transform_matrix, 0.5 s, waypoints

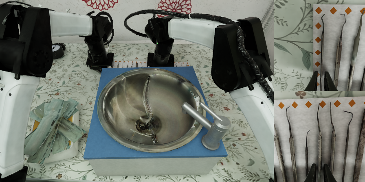R 488 -55 20, 23 5 -97, -5 -100 -6, 14. L 494 178 19, 22 0 -98, -3 -100 -1, 11. Camera -71 13 486, 70 3 -72, 3 -100 -2
right matrix: 0.971 -0.047 0.233 0.488 -0.059 -0.997 0.048 -0.055 0.230 -0.060 -0.971 0.020; gripper: 0.014
left matrix: 0.975 -0.026 0.222 0.494 -0.027 -1.000 0.000 0.178 0.222 -0.006 -0.975 0.019; gripper: 0.011

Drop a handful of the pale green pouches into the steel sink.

right matrix: 0.973 -0.033 0.230 0.487 -0.046 -0.998 0.051 -0.055 0.228 -0.061 -0.972 0.033; gripper: 0.013
left matrix: 0.974 -0.032 0.226 0.496 -0.031 -0.999 -0.006 0.178 0.227 -0.002 -0.974 0.040
